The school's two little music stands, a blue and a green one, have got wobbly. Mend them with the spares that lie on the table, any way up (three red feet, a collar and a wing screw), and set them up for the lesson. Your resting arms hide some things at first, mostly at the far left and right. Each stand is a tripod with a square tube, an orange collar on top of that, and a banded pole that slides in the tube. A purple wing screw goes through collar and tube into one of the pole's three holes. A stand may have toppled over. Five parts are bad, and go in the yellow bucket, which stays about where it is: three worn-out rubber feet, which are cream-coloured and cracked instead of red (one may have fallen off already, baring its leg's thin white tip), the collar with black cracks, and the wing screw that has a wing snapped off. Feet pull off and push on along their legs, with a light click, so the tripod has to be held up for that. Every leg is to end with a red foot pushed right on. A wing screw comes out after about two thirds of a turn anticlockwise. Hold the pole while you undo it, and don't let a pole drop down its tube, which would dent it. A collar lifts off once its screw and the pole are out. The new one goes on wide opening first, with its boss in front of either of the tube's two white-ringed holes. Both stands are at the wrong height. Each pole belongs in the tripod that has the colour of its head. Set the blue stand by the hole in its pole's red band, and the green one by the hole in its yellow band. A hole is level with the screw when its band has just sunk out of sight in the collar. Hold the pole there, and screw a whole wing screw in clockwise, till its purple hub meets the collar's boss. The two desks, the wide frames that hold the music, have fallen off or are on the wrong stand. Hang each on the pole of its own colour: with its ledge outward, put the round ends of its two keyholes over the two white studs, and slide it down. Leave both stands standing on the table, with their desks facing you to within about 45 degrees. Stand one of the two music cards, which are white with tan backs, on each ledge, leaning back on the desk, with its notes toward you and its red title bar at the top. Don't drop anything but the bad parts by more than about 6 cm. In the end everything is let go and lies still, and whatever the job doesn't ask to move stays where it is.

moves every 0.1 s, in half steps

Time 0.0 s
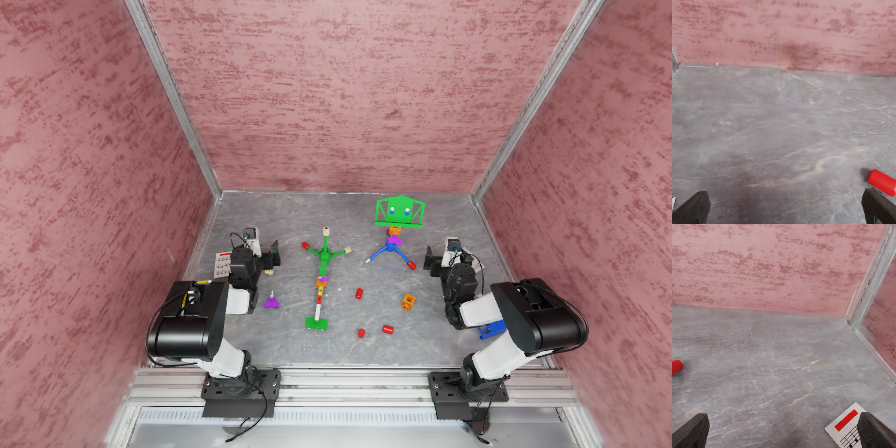C551 R593686379514515598598485488092 L443690382503531595600493500093

R499498496492500499500 L503496483488500501500
R499496491483500497500 L505492465475502503500
R498486487479500495500 L507478451468502503500
R498482487479500495500 L508474445463504504500
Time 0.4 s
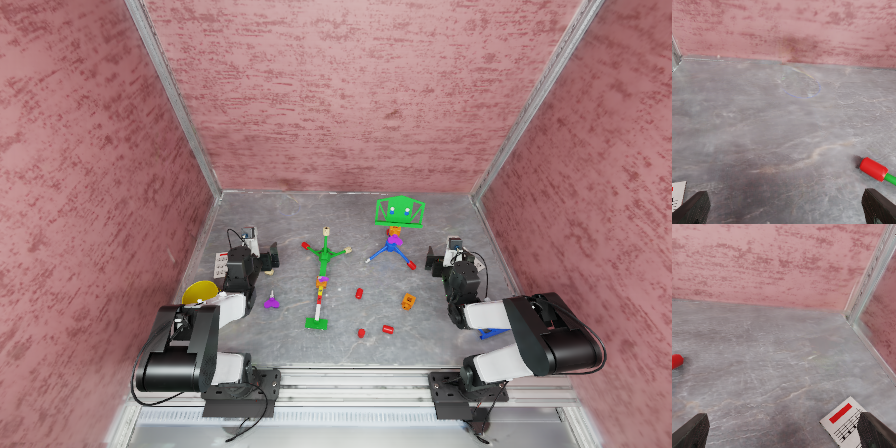C551 R594684377515520597598484489092 L443686377503537593600493500093

R498484487477502495500 L511474446459504504500
R496488483474500494500 L510478441457504506500
R495482482473500492500 L511472436456506507500
R498478480473502492500 L509464433456506507500
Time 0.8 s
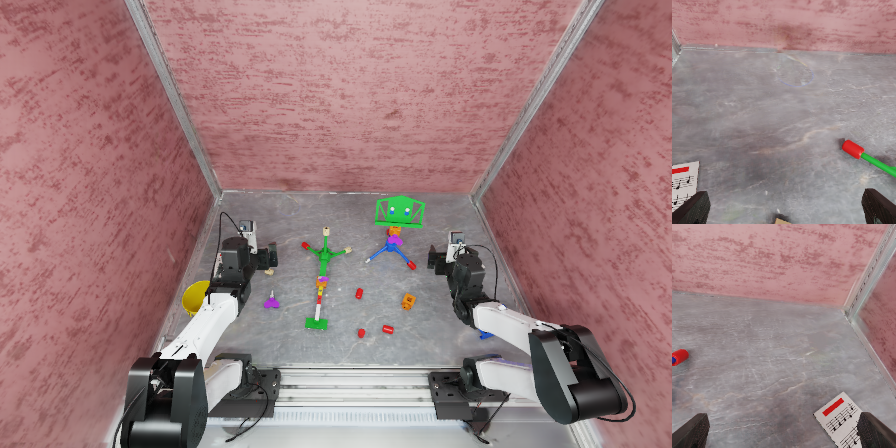C551 R593679375514528595598481491092 L444676371504550587600494499093

R497472475469502490500 L508456428456506507500
R496466471465500488500 L509450423456506507500
R495456462461500490500 L510446414454506508500
R495450455460498492500 L510440410454506508500
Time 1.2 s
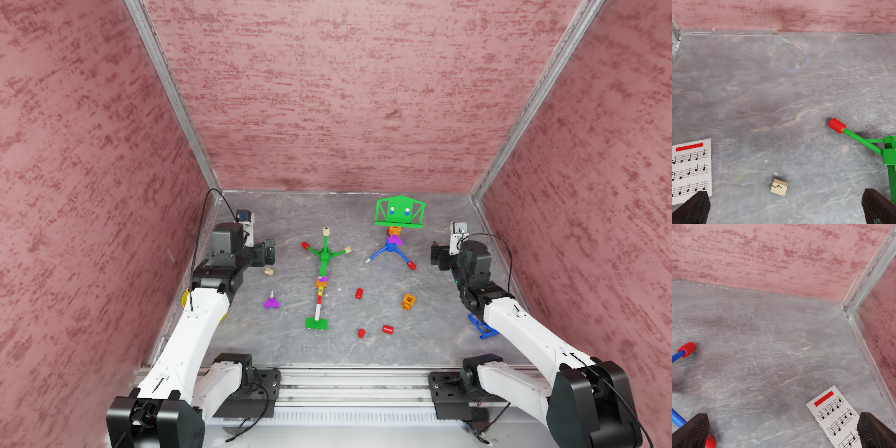C551 R592669373514539591597478494092 L446664363506562578600495497093

R494452443456498497500 L509434405453506509500
R494456433454498501500 L506432401451504510500
R491460421451496507500 L506426405453506509500
R488460410448494513500 L505426411454504511500
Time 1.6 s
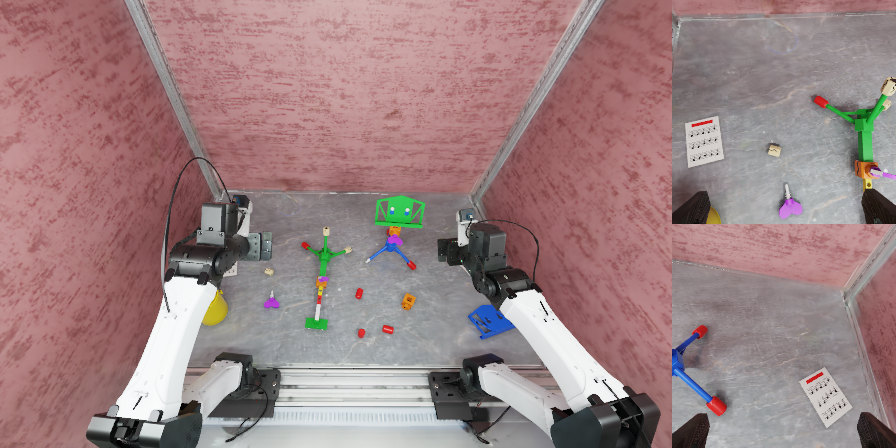C551 R591657366513554583597477500092 L449646354507573568600497494093

R485458403445494519500 L506422418460504509500
R486454397443494520500 L507418424464504508500
R487456406446496521500 L501456438470502506500
R493468417452498519500 L494492450476498505500
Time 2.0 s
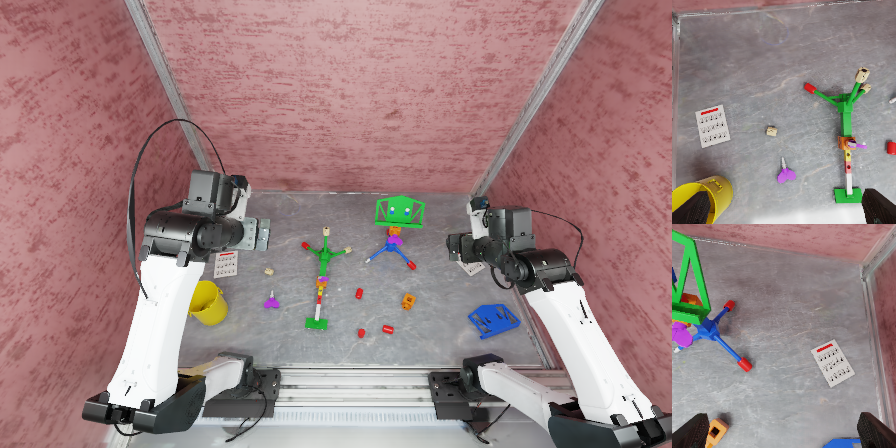C551 R588644356504569572599486507092 L451631348508580560599498490093

R494478429458500517500 L491522460479496505500
R495492445468500513500 L493516473485496503500
R493490456475500510500 L496508483491498504500
R496486463480500509500 L495506489494498502500
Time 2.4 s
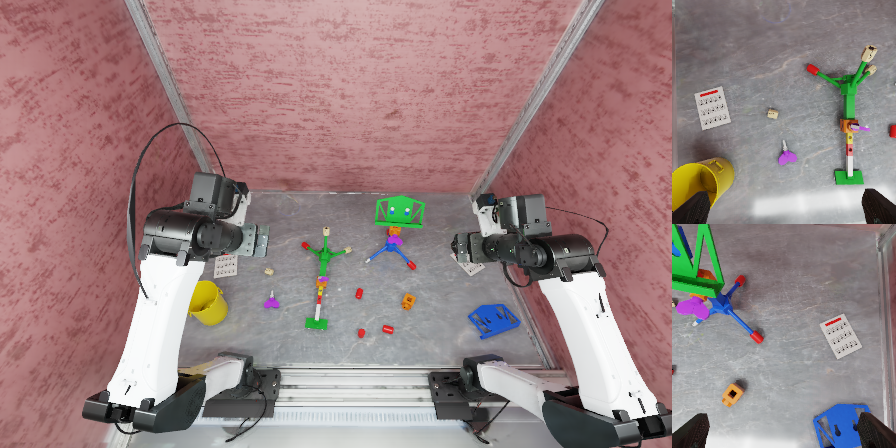C551 R588640349500578562599492509092 L450634344506584554600499491093

R496478471484502509500 L497500492
R498476477489502508500 L498496497
R497482478490502507500 L499494498
R498486480490502507500 L498494501
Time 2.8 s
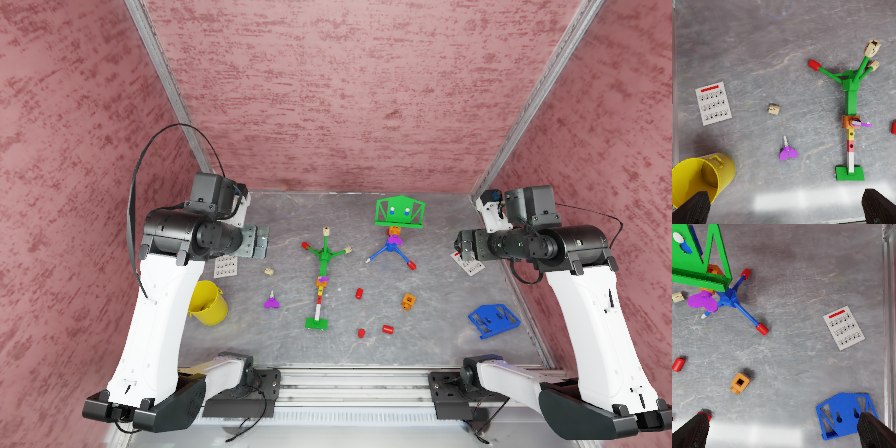C551 R587636347498581559599495510092 L450634343505585553600499491093

R499486481492502506500
R500484483492502506500
R500484486493502507500
R499488488495502506500
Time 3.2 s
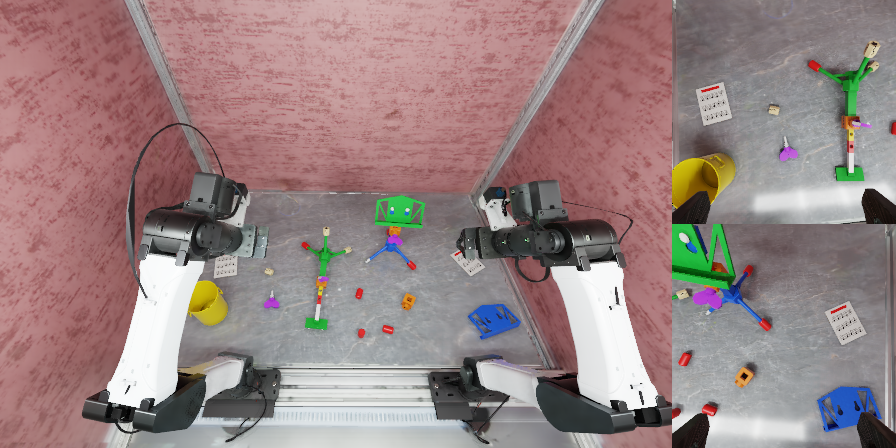C551 R587634346497582557600497509092 L450633343505585553600499491093

R499496488495502503500
R497498490
R497498492
R498496494
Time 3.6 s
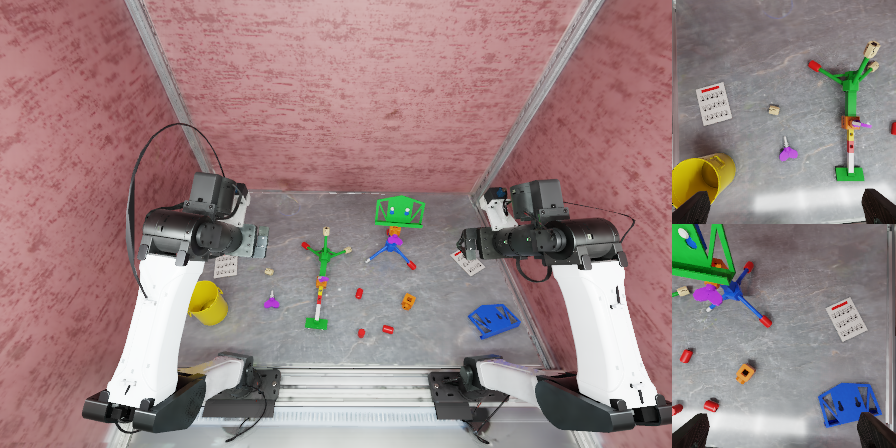C551 R587634345497583555600498509092 L450633343505585553600499491093

R499496496
R500496497
hold
hold
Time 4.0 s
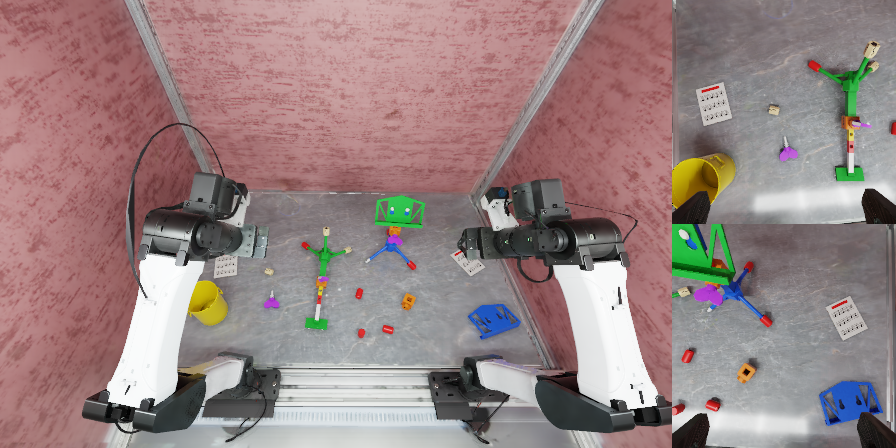C551 R587633345497583555600498508092 L450633343505585553600499491093

hold
hold
L499526513498486497495
L496550525493472493495
L493576535489460491493
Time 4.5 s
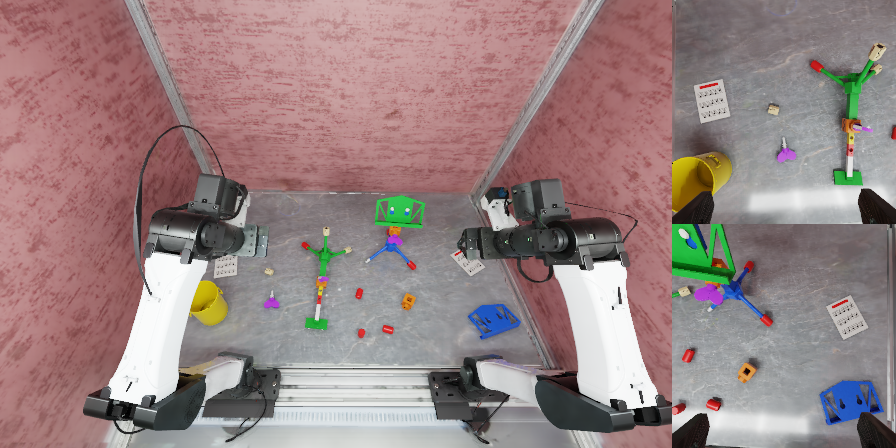C551 R587633345497584555600499508092 L450637345504586551600497497087

L490584539486454488500
L492586540486450488494
L492586540486448488500
L490588539486448488493
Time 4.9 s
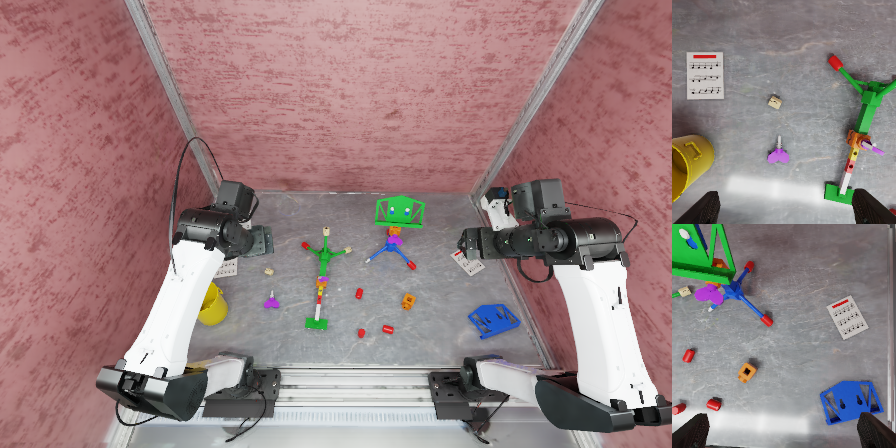C551 R587633345497584555600499508092 L449650350499590544598492519080

L491588536485448486495
L490588534484448487493
L489590532484448487500
L489592530482448488494
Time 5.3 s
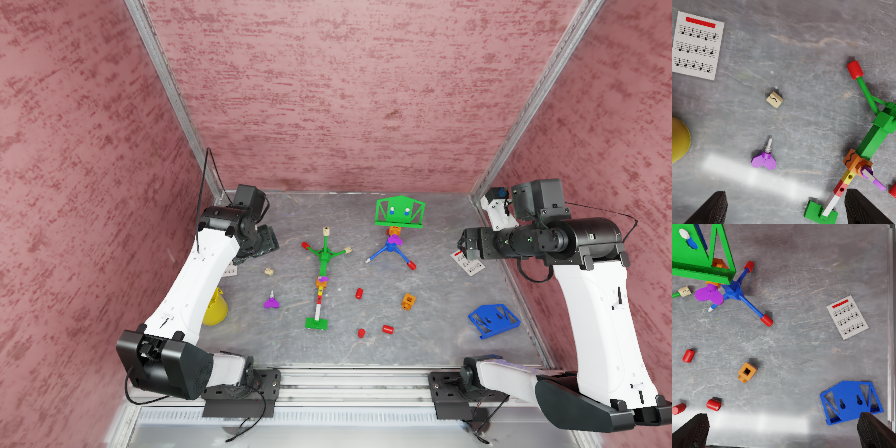C551 R587633345497584555600499508092 L450663355496594535590488541071

L485594528482446488500
L486594525482446488493
L485596523482446488495
L488596521481446487493
